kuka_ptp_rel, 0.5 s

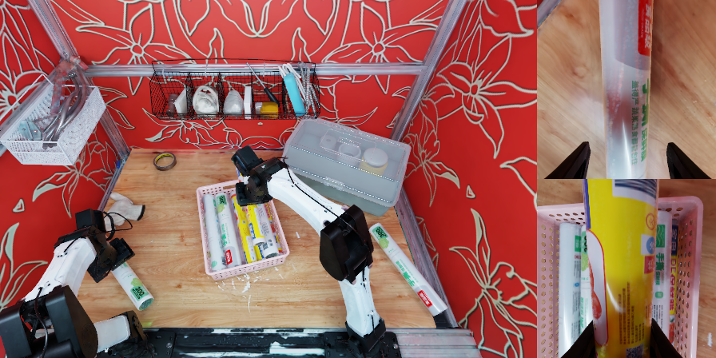R joints 41 118 109 -57 2 25, 385 10 154, 35 25 -90, 28 -95 -16, 38. L joints 24 70 41 -47 -6 -22, 207 412 61, 18 18 -97, 72 -69 1, 70. Camera -138 -59 874, 64 1 -77, 0 -100 -1

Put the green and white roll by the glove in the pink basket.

R: PTP_REL {A1 3.24, A2 5.20, A3 -5.57, A4 0.92, A5 -4.10, A6 2.13}
R: GRIP(23.8)
L: PTP_REL {A1 0.22, A2 2.97, A3 -5.41, A4 5.53, A5 0.08, A6 0.47}
L: GRIP(57.7)
